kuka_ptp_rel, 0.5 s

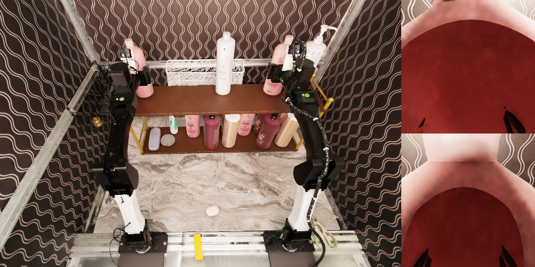R joints 3 116 133 -18 0 0, 599 -287 474, 100 3 -4, 3 -100 0, 78. L joints 3 113 127 -16 3 -1, 591 323 474, 100 1 -6, 1 -100 1, 79. Camera -122 51 907, 63 1 -78, -1 -100 -2

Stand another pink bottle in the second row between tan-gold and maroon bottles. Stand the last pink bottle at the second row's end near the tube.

R: PTP_REL {A1 -0.06, A2 0.20, A3 0.40, A4 -0.31, A5 -0.05, A6 0.07}
R: GRIP(37.5)
L: PTP_REL {A1 0.04, A2 0.38, A3 0.54, A4 -0.24, A5 0.09, A6 -0.36}
L: GRIP(39.1)
